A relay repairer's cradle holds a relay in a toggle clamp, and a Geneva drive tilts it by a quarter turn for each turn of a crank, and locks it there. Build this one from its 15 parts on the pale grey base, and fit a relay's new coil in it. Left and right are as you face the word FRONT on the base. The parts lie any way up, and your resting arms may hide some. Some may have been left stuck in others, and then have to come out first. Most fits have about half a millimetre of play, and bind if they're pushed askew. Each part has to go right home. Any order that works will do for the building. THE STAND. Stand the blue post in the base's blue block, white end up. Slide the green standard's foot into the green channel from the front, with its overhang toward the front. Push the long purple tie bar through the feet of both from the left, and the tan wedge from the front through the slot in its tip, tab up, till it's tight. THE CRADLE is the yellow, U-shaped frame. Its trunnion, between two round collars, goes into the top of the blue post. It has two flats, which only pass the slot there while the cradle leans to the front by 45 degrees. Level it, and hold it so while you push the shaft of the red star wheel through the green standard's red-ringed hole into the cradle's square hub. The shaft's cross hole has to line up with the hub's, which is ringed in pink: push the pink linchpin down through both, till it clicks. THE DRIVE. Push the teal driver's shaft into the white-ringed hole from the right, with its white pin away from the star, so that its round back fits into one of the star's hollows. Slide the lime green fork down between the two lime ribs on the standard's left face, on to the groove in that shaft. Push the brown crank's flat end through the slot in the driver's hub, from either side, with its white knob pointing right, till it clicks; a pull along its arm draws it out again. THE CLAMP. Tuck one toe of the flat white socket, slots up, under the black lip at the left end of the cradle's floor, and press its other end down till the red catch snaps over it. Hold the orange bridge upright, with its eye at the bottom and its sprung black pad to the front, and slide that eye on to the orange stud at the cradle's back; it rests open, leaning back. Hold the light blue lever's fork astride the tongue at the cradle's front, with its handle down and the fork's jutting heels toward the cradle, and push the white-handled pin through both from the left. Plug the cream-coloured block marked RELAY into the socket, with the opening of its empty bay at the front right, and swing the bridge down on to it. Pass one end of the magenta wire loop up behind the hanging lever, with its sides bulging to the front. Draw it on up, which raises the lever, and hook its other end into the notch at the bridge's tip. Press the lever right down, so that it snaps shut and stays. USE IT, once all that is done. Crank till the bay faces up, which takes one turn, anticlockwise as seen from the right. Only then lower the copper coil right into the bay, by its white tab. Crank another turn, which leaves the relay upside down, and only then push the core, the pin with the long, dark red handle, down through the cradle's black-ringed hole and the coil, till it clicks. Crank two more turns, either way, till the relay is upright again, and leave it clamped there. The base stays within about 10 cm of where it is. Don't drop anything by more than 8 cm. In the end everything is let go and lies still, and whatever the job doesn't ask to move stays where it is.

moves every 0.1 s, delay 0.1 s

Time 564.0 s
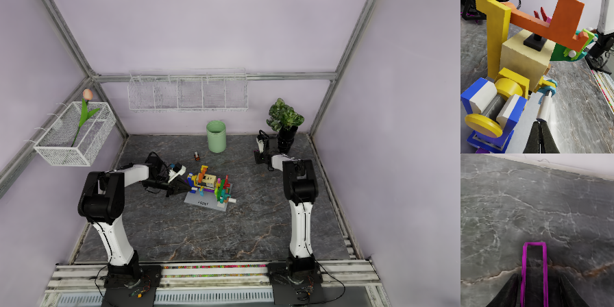C551 R541719424478570568596502529044 L457697361594535493506465407000

L501494502
L501495502
L500496502
hold
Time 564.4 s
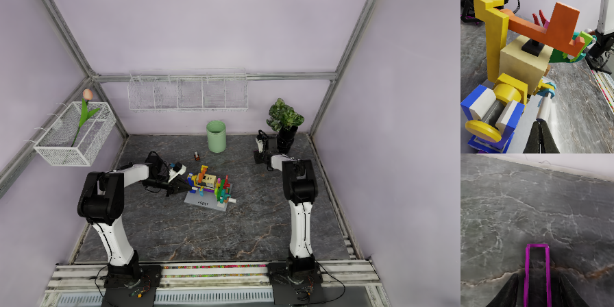C551 R540719424478570568596502529044 L457696361593535493505466406000

hold
hold
hold
R500501500499500500460
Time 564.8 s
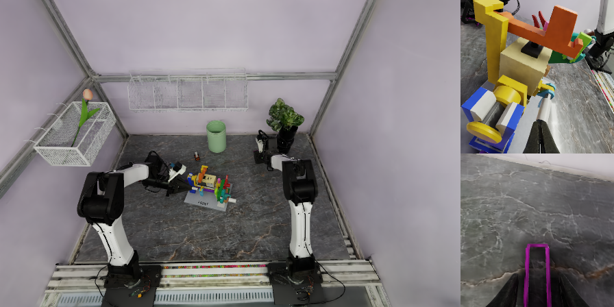C551 R540719424478570568596502529044 L457695361593535493505466406000

R500500500499500500460
R500500500499500500477
R500501499499500500477
R500502499499500500477
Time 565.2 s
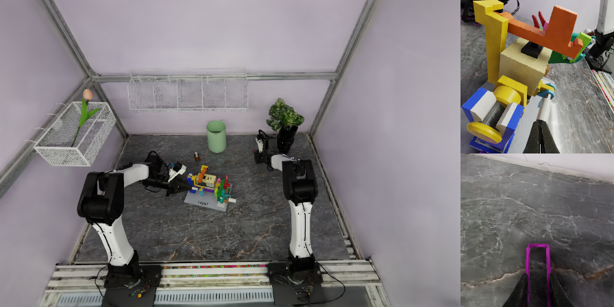C551 R540718425478569569596502529025 L457695361593535493505467406000

R500502498
R500502499
R501493498
R501483498
R501475499
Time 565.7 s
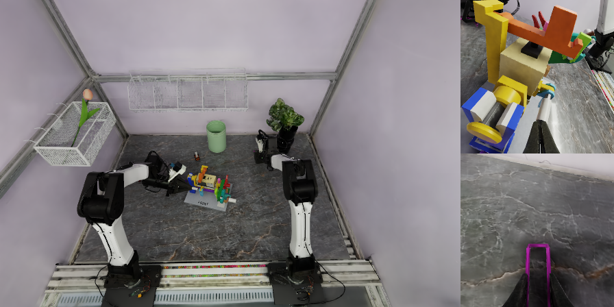C551 R540719424478570568596502528025 L457695361593535493505467406000

R501467500
R501468501
R501470501504500500490
R501473501504500500490
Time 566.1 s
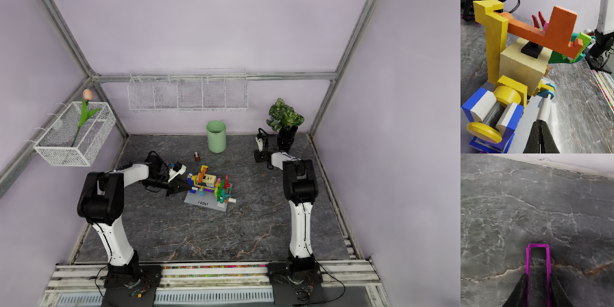C551 R540717424478573565596503528025 L457695361593535493505467406000

R501476501504500500490
R501477501504500500490
R501476502505500500490
R501478502505500500490
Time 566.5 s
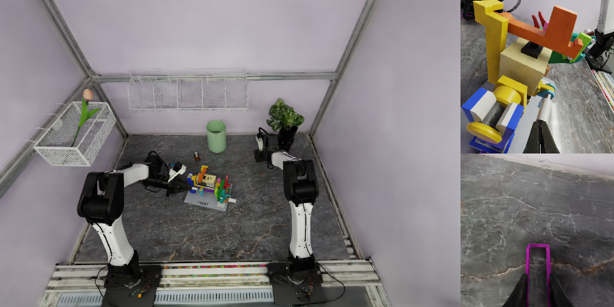C551 R540715423478572566596503528025 L457695361593535493505467406000

R501486502503500500490
R501498500
R500506499
R501507499
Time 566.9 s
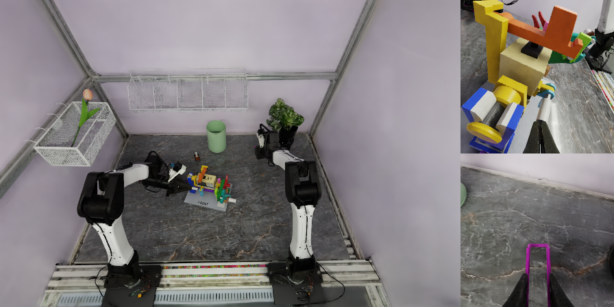C551 R540709424478569569596502528025 L457695361593535493505467406000

R501507499
R500506499
R500506499
R500506499
R500506499
R500506499
R500506499
R500505499
R500504500
R500504500
R500504500
R500503500
hold
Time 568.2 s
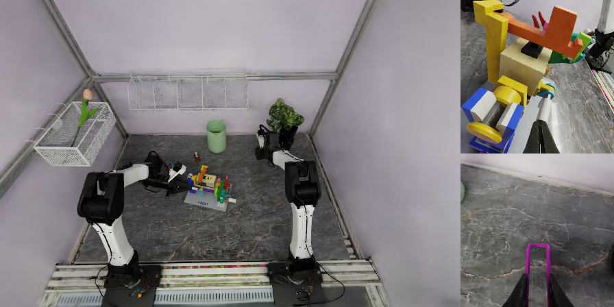C551 R540710424478570568596502528025 L457695361593535493505467406000

hold
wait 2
R499488496503498497490
R499476492506496493490
R490463478506492487490
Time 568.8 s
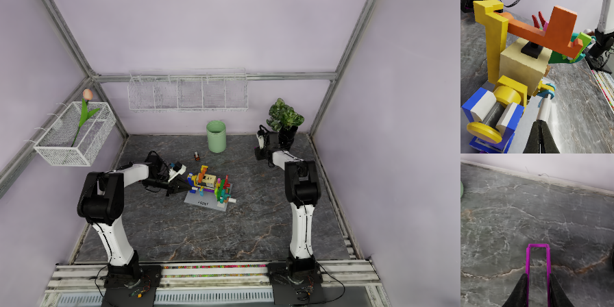C551 R541712423479571567596501529025 L457695361593535493505467406000

R479443469507488482490
R469429465509484479490
R466431462508483478490
R471446458504484476490
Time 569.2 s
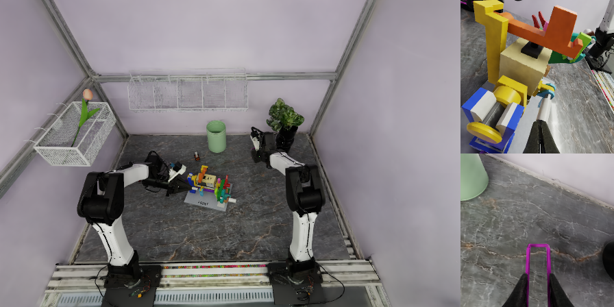C551 R534700415482570569591485539025 L457695361593535493505467406000

R476460456500485475490
R478467455499485474490
R479468454499485474490
R479464456501486474490
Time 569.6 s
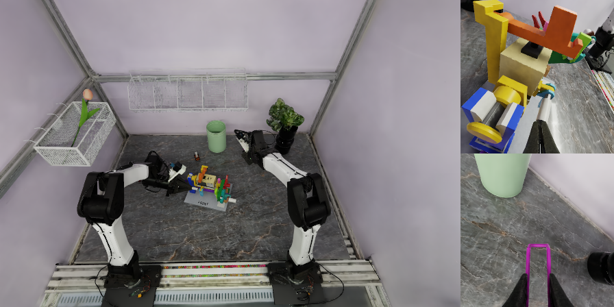C551 R522688404485571568577465554025 L457695361593535493505467406000

R480461458502486475490
R481461461502486475490
R483460464503487476490
R491466473503491482490
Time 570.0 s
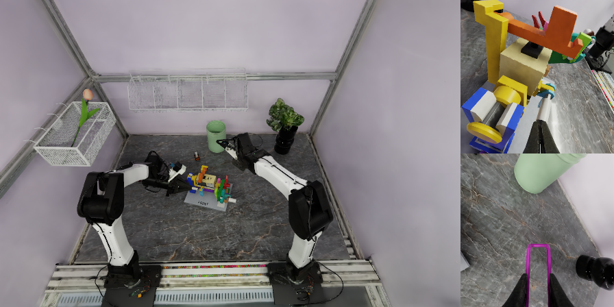C551 R513681392491574566556449565025 L457695361593535493505467406000

R492468472503490482490
R491468470502489481490
R493469475503492485490
R489467472503490485490
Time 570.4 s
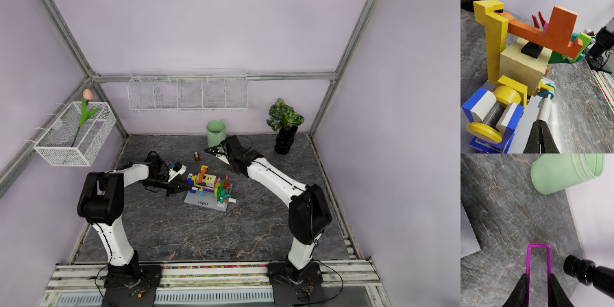C551 R506677385496575566537440571025 L457695361593535493505467406000

R490468471503489482490
R486468467503487479490
R482470465503485478490
R485476465503486476490
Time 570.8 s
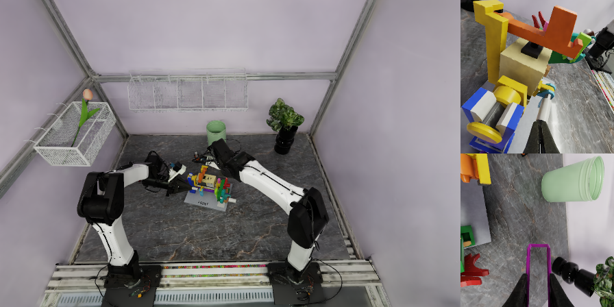C551 R499671377498574567517434573025 L457695361593535493505467406000

R488481467502486474490
R488485469502486473490
R488489470502486473490
R489492471502487472490
